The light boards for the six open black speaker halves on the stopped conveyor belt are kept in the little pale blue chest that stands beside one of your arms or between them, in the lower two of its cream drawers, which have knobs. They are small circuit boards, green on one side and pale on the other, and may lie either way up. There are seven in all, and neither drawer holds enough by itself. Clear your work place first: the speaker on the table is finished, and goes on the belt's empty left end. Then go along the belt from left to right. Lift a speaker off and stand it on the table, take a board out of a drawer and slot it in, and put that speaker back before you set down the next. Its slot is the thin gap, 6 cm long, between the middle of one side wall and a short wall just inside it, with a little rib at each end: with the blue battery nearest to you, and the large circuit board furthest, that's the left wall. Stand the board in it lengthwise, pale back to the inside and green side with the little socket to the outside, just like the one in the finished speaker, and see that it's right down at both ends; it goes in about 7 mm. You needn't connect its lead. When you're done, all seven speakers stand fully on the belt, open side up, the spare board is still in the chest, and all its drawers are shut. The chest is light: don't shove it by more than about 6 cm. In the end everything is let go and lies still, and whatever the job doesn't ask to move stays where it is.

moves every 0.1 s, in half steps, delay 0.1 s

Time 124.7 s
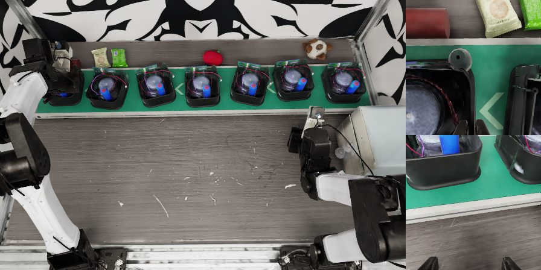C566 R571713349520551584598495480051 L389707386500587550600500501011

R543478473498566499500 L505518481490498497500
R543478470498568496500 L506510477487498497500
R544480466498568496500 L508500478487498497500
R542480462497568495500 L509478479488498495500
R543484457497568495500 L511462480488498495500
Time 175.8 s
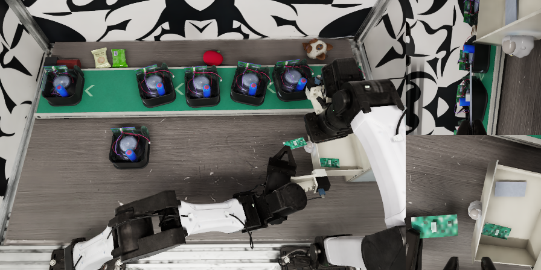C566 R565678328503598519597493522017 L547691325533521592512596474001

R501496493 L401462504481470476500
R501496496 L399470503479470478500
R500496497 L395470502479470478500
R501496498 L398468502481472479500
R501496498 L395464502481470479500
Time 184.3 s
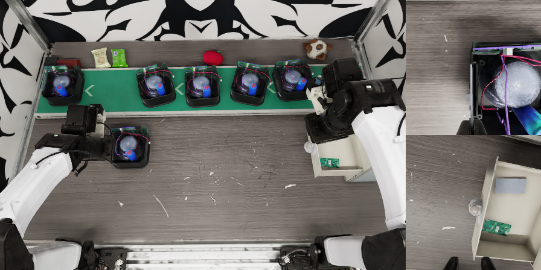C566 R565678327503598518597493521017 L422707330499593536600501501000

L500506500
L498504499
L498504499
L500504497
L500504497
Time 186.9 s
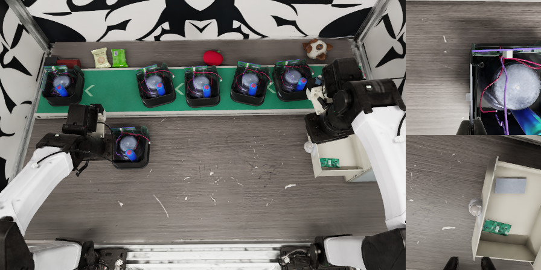C566 R565678327503598518597493521017 L422707330499593536600500502001

L510502498
L508504499
L504506498
L503506500
L503506500
L501506498
L504506498
L504506498
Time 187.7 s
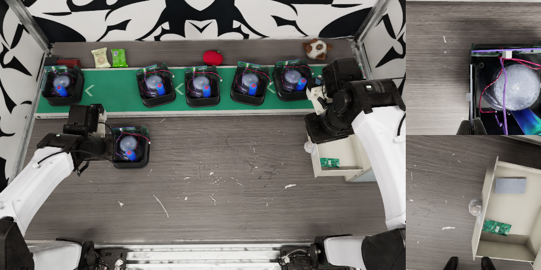C566 R565678327503598518597493521017 L422708330498593536600501503001

L503506497
hold
L503494505
L503494505
L501494506
L501494506
L501494506
L502494504
L502494504
L501494506
L501494506
L502496504
L502496504
L502496504
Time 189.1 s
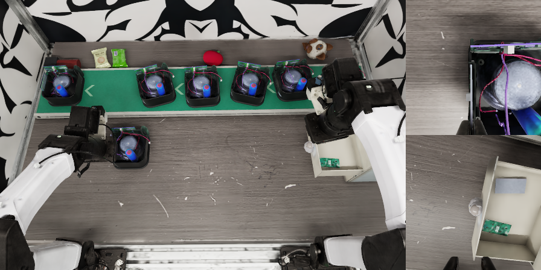C566 R565678327503598518597493521017 L422709329499594535600500502001

L500496503
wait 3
L499498504
L501498506
L499498507500502500500
L499500507502502501500
L499500507504502501500
L499502507506502499500
L499506504507502501500
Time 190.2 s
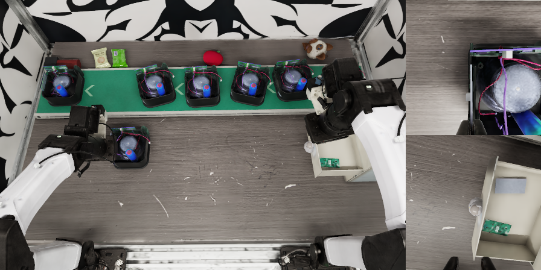C566 R565678327503598518597493521017 L422709330499593537600500502001

L498508499509502502500
L498510499512502502500
L498508499513502500500
L498508499514502501500
L499508502514502501500
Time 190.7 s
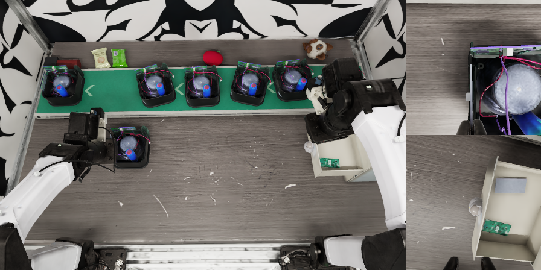C566 R565678327503598518597493521017 L422710330499590543600500502001

L497506503513500503500
L497506503512500502500
L497506503512500502500
L499506502512500502500
L499506502512500502500
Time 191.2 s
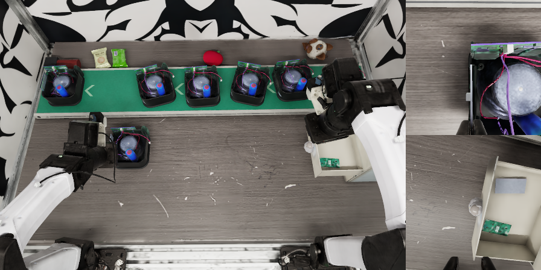C566 R565678327503598518597493521017 L422711329500587550600500502001

L499506502509500502500
L499506502507500501500
L499504502
hold
hold
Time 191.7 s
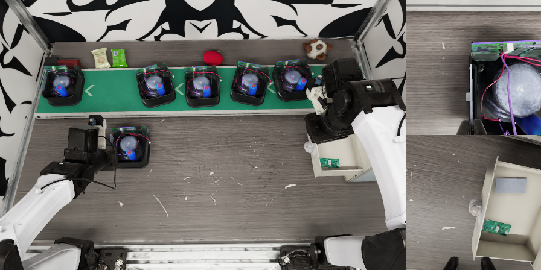C566 R565678327503598518597493521017 L422712329499584554600500502001

hold
hold
hold
hold
hold
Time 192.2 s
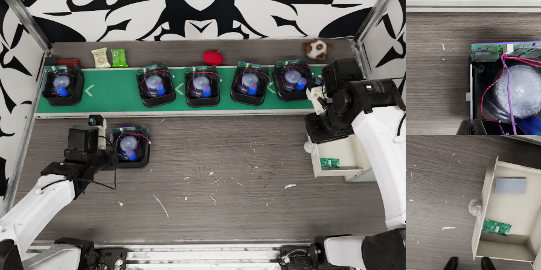C566 R565678327503598518597493521017 L422712329499584555600500502001

L498502499499500502517
L500502500499500502517
L500502500499500502512
hold
L498492499
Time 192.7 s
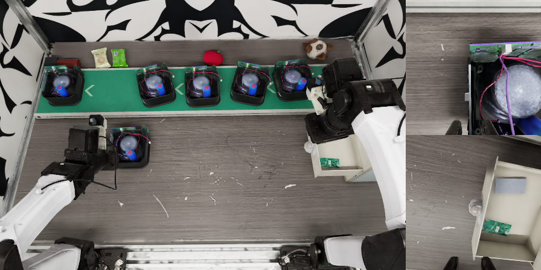C566 R565678327503598518597493521017 L423712329500584555600500501017

L498482499
L500458500
L502434504
L517416511497500500505
L529416508493500502505
L552452503487498503500
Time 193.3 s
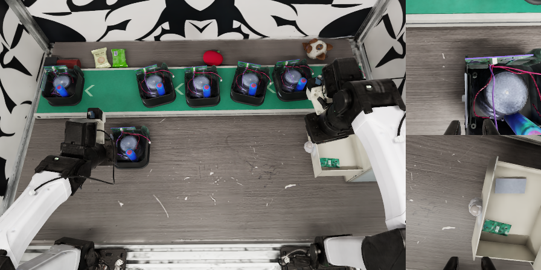C566 R565678327503598518597493521017 L425702331501583556600500499020

L562486499483494502500
L549512494483492502500
L539514496485488503500
L536502504493488502500
L537494512496488502500
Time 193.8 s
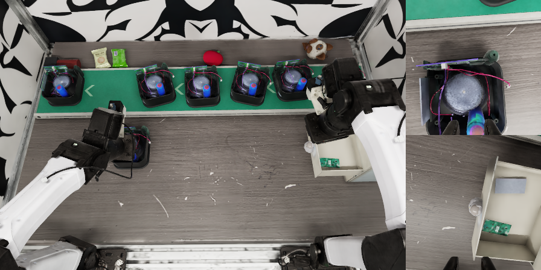C566 R565678327503598518597493521017 L438700332503587549600500495021

L534494509496488502500
L524496509496488502500
L515494507497488503500
L510494503497490503500
L510494503497492503500
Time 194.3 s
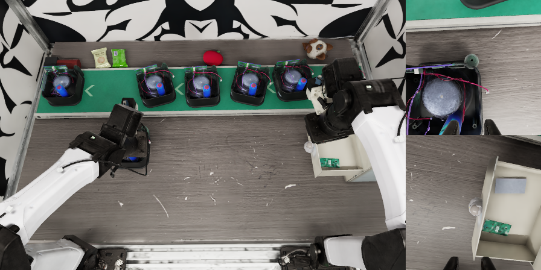C566 R565678327503598518597493521017 L446700333502588548600500497021

L509494505497492503500
L509494505497492503500
L510494503497492503500
L505494504497492503500
L497494503497492503500
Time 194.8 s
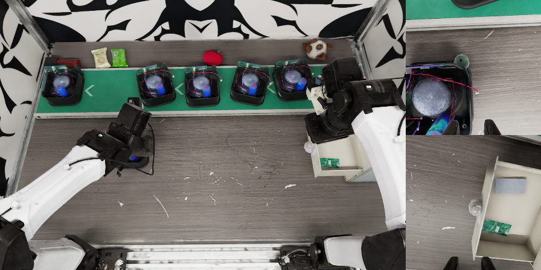C566 R565678327503598518597493521017 L449700333502588547600500497021

L493494502499492504500
L493494502499494504500
L492494504499494504500
L492494504500494503500
L493496502
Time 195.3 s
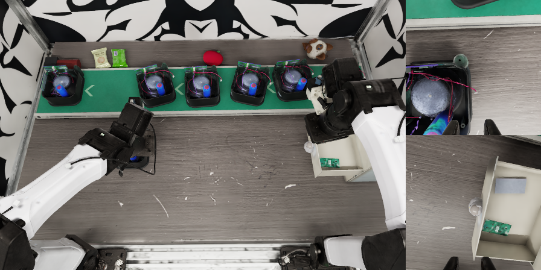C566 R565678327503598518597493521017 L449700333500588547600500498021

L494498501
hold
hold
hold
hold
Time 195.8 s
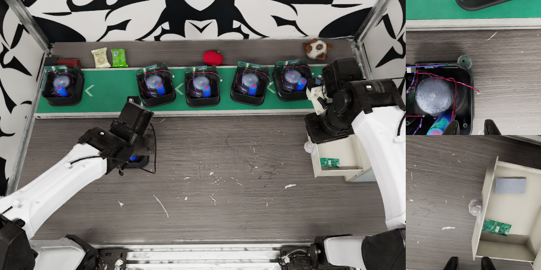C566 R565678327503598518597493521017 L449699334499588547600501500021

hold
L502522501
L500542500
L500560500
L498568496
L501558498
L505542504
L505534507
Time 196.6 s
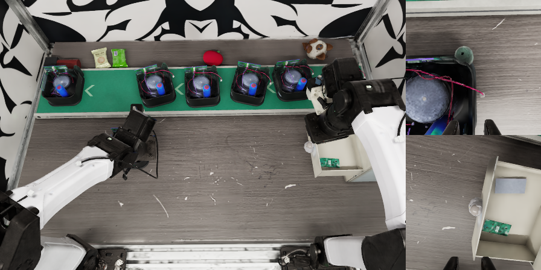C566 R565678327503598518597493521017 L448709333498589545600503500021

L503530505
L500530500
L500528497
L500526497
L500526497
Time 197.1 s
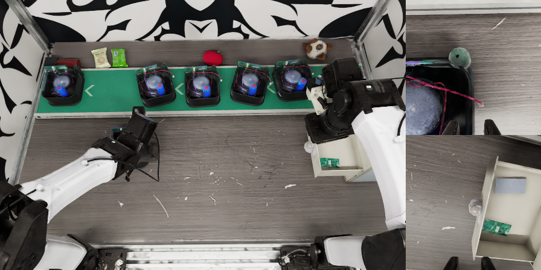C566 R565678327503598518597493521017 L449713334498588547600502500021

L499528494
L498524493
L498520493
L498514496
L499512494
